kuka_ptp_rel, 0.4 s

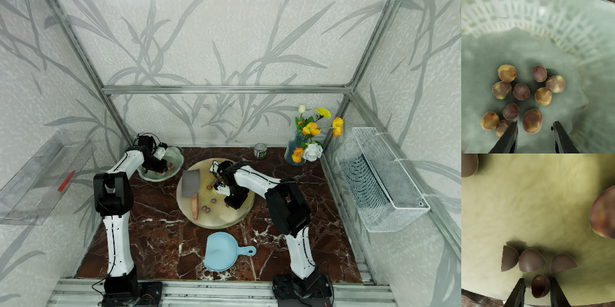R joints 35 118 90 -63 0 -20, 313 -89 60, -2 -1 -100, 81 -59 -1, 28. L joints 2 137 114 -45 8 20, 549 293 51, 37 -15 -92, -36 -93 1, 37. Camera -112 -62 888, 67 -1 -75, -3 -100 -2

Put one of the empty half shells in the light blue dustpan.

R: PTP_REL {A1 0.05, A2 0.55, A3 0.81, A4 -0.80, A5 0.09, A6 -0.08}
R: GRIP(17.3)
L: GRIP(36.2)
